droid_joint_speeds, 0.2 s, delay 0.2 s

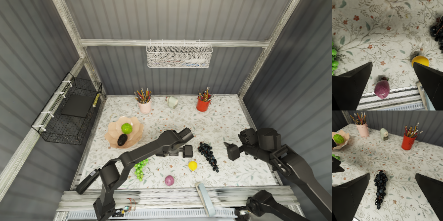R joints -30 51 58 -46 0 0, 248 -252 257, 71 34 -62, 43 -90 0, 86. L joints -4 113 100 -65 -4 -51, 240 22 117, 16 -11 -98, -10 -99 10, 75. Camera -68 75 882, 63 -1 -78, -2 -100 0

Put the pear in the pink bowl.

[0.00, 0.00, 0.00, 0.00, 0.00, 0.00, 0.00, -0.29, 0.53, 0.60, -0.07, -0.07, -0.27, 0.07]
